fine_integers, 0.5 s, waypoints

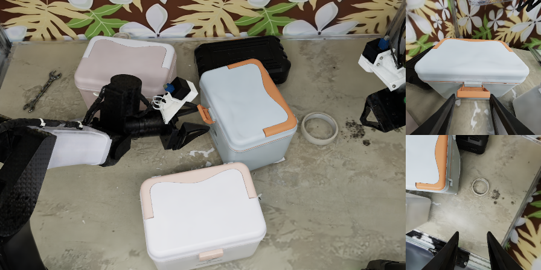R 286 -313 240, 32 15 -93, 40 -92 -1, 49. L 367 9 126, 30 -89 -34, -94 -33 3, 59. Camera -98 16 789, 54 -2 -84, -3 -100 0
28632,-31256,23958,-29480,-6139,-5405,4867,36725,926,12602,17492,-12134,12031,5887

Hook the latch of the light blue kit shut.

28632,-31256,23958,-29473,-6163,-5426,4804,37065,708,12912,17436,-12341,12188,5964
